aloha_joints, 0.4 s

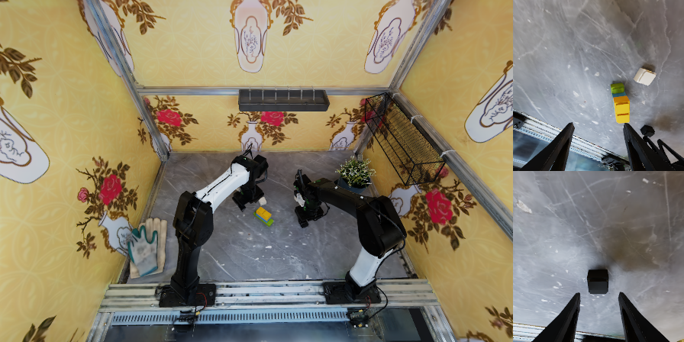R joints 25 103 68 -57 -1 6, 279 -173 48, -1 -1 -100, 32 -95 1, 53. L joints -36 116 106 -80 1 -74, 310 81 131, -3 0 -100, 62 -78 -2, 67. Camera -133 58 885, 64 -1 -77, -2 -100 0
[-0.623, 2.033, 1.842, -1.402, 0.019, -1.292, 0.73, 0.438, 1.790, 1.185, -0.989, -0.011, 0.110, 0.57]

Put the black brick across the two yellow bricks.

[-0.484, 1.823, 1.590, -1.341, 0.009, -0.888, 0.73, 0.441, 1.794, 1.182, -0.984, -0.014, 0.106, 0.59]
